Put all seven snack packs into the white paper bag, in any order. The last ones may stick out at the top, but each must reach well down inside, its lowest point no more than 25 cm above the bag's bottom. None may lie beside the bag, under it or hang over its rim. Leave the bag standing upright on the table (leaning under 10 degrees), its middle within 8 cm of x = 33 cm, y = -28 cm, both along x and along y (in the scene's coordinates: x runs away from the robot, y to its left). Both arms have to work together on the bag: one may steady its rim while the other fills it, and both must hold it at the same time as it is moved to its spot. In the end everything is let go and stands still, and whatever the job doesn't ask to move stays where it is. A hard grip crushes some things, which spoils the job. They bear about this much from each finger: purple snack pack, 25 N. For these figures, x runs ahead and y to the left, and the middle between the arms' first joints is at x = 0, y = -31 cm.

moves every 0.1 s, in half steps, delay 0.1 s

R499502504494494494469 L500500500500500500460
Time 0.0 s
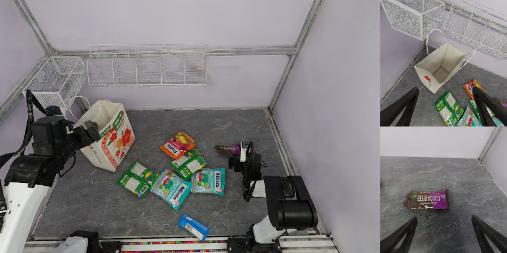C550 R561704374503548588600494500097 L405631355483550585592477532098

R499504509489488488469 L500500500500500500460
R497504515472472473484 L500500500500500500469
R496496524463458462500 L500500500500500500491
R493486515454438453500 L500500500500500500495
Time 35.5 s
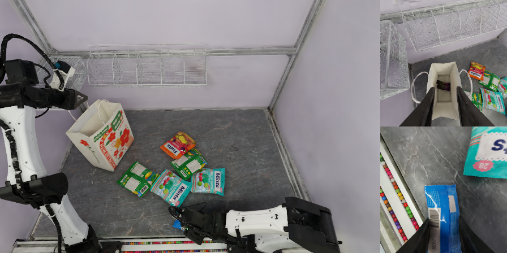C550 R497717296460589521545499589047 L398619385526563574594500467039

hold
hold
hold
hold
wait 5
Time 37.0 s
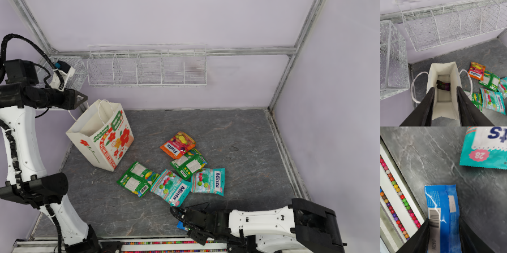C550 R501715296464591521545497589047 L398619385526563574594500467039

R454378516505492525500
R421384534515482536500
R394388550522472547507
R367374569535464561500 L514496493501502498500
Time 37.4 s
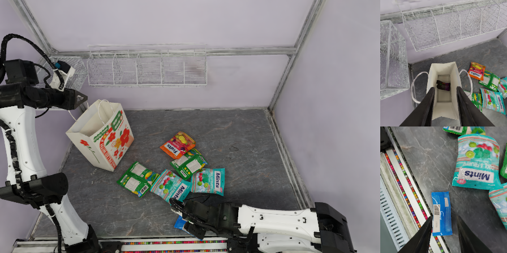C550 R496698299455586524542497591043 L398619385526563574594500467039

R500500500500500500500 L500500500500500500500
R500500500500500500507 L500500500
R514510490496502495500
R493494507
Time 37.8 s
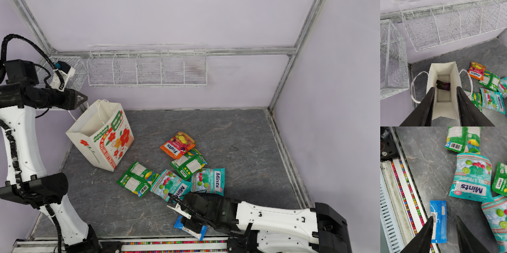C550 R493696302451584525537494593039 L398620385526563573594500467039

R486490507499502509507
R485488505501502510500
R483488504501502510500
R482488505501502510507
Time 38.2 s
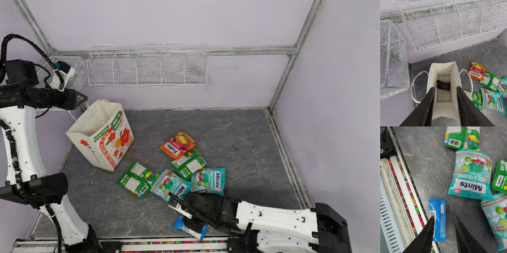C550 R494696302452584525538494592036 L398620385526563573594500467039

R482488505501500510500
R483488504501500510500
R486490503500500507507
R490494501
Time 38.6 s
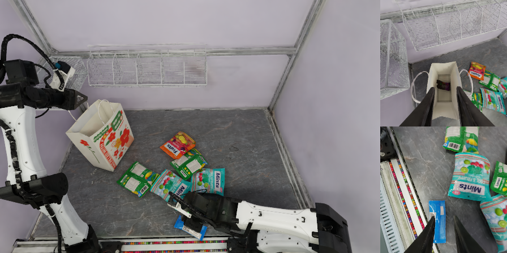C550 R493695303450583526538494592033 L398620385525563574594500467039

R494496498
R497498498499500502507
hold
hold
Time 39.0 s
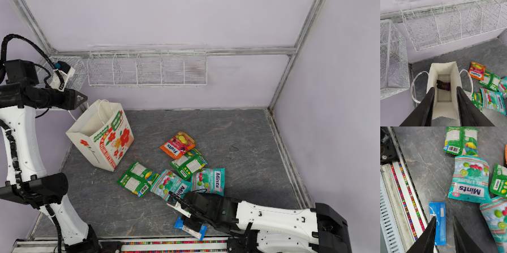C550 R492695303449582526538494592029 L398620385525563574594500467039

R500500500497500501507
hold
hold
R498500499500500500507
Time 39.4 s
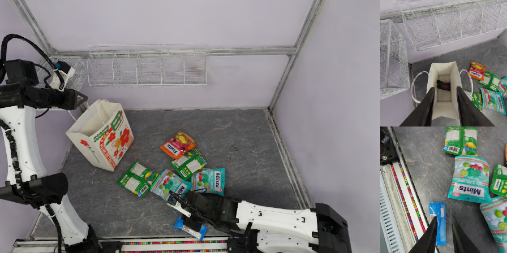C550 R492695303449582526538495592026 L398620385525563574594500467039

hold
hold
R500500500500500500507
hold
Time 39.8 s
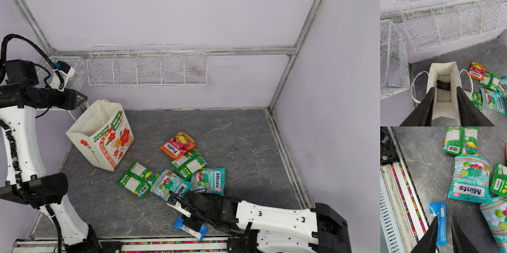C550 R492695303449582526539495592023 L398620385525563574594500467039

hold
R500500500500500500507
hold
hold
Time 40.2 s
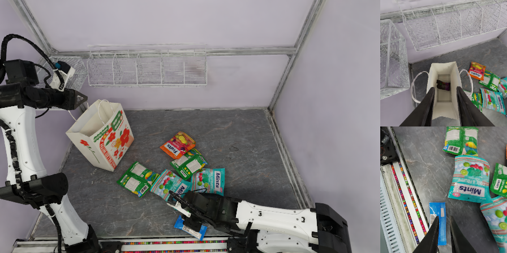C550 R492695303449582526539495592019 L398620385525563574594500467039

R500500500500500500507
hold
hold
R500500500500500500507
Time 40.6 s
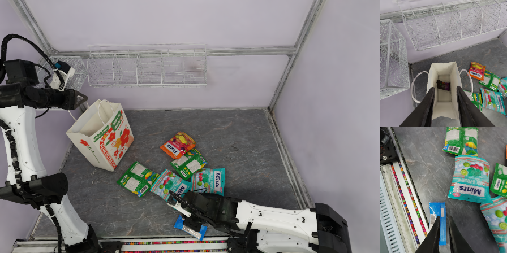C550 R492695303449582526539495592016 L398620385525563574594500467039

hold
hold
R500500500500500500507
hold
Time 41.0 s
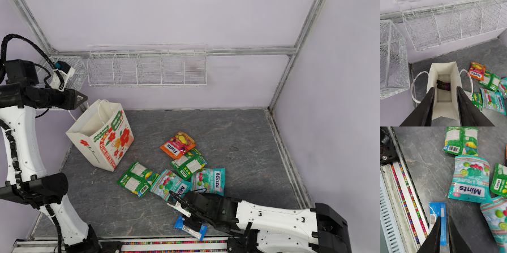C550 R492695303449582526539495592013 L398619385525563574594500467039

hold
R500500500500500500507
hold
hold
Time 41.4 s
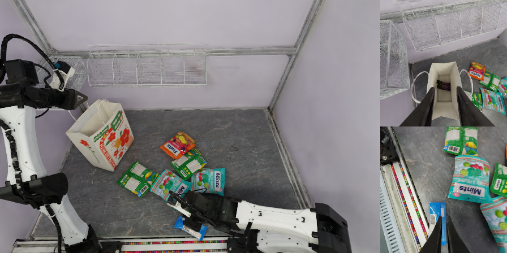C550 R492695303449582526539495592009 L398619385525563574594500467039

R500500500500500500507
hold
hold
R500500500500500500507
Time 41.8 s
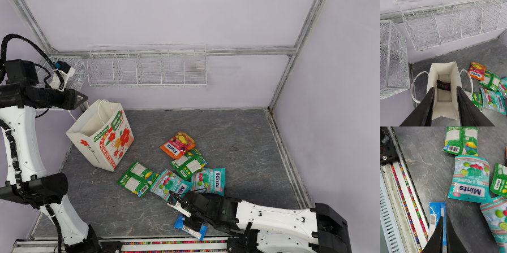C550 R492695303449582526539495592006 L398619385525563574594500467039

hold
hold
R500500500500500500507
hold
